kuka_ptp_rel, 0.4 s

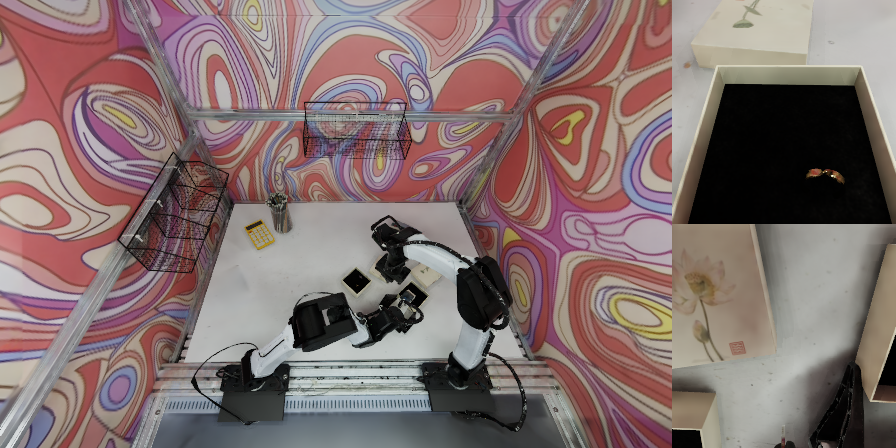R joints 31 107 80 -63 0 75, 293 -130 80, -1 0 -100, -69 -72 1, 1. L joints -73 131 60 45 -21 -10, 223 -188 12, 60 -68 -42, -75 -66 0, 82. Camera -112 67 907, 63 -1 -78, -1 -100 0

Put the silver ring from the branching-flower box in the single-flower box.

R: PTP_REL {A1 5.85, A2 9.52, A3 13.33, A4 -3.97, A5 -0.20, A6 3.40}
R: GRIP(0.0)
L: GRIP(78.6)
